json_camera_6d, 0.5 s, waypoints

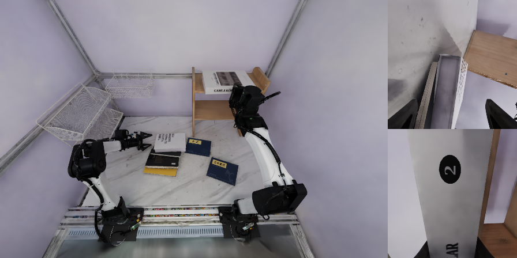R 207 -201 606, 2 -76 65, -2 65 76, 36. L -317 80 875, 79 -11 60, 23 -85 -47, 79. Camera 795, 1 -63 -77
{"right": {"position": [0.207, -0.201, 0.606], "rotation": [1.000, 0.029, 0.004, -0.022, 0.647, 0.762], "gripper": 0.036}, "left": {"position": [-0.317, 0.080, 0.875], "rotation": [-0.564, -0.511, 0.648, 0.235, -0.852, -0.468], "gripper": 0.079}}

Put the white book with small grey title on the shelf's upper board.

{"right": {"position": [0.207, -0.209, 0.600], "rotation": [1.000, 0.022, -0.002, -0.012, 0.621, 0.784], "gripper": 0.000}, "left": {"position": [-0.318, 0.087, 0.876], "rotation": [-0.557, -0.534, 0.636, 0.250, -0.838, -0.486], "gripper": 0.080}}
